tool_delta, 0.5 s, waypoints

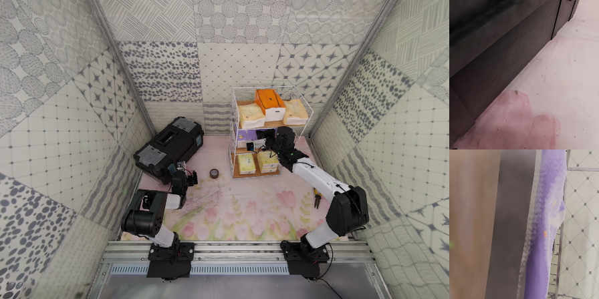R 175 591 594, -45 26 86, -12 -97 23, 4. L -215 830 496, -7 47 88, 100 -3 9, 93. Camera 892, 1 77 63, 100 -1 0

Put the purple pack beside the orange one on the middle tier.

R490493431497491502501 L500500500500500500500
